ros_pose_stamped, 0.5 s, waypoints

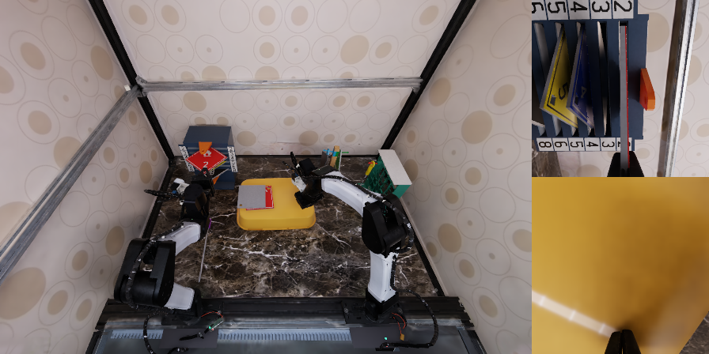R 387 -107 85, 19 10 -98, 45 -89 0, 0. L 442 290 236, 100 8 -1, 1 -1 100, 5. Camera -123 54 879, 64 0 -77, -1 -100 -1
right_pose: {position: {x: 0.3867, y: -0.1070, z: 0.0846}, orientation: {x: -0.967, y: -0.231, z: -0.104, w: 0.026}}
right_gripper: {position: 0.0000}
left_pose: {position: {x: 0.4417, y: 0.2900, z: 0.2361}, orientation: {x: 0.484, y: 0.520, z: 0.519, w: 0.476}}
left_gripper: {position: 0.0050}

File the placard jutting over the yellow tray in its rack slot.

right_pose: {position: {x: 0.3815, y: -0.1089, z: 0.0744}, orientation: {x: -0.968, y: -0.233, z: -0.090, w: 0.019}}
left_pose: {position: {x: 0.5058, y: 0.3056, z: 0.2361}, orientation: {x: 0.507, y: 0.492, z: 0.495, w: 0.505}}
left_gripper: {position: 0.0000}
